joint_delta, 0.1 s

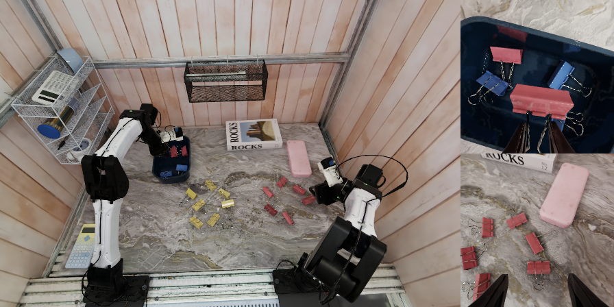R joints -40 72 46 -38 -38 -51, 280 -403 135, 66 25 -71, 34 -94 -2, 62. L joints -7 137 132 -74 14 61, 498 196 104, 14 -26 -96, -94 -35 -5, 21. Camera -142 -72 857, 64 -1 -77, -4 -100 -2

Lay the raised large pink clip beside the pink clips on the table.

R537505510488476512517 L501476455524566489485
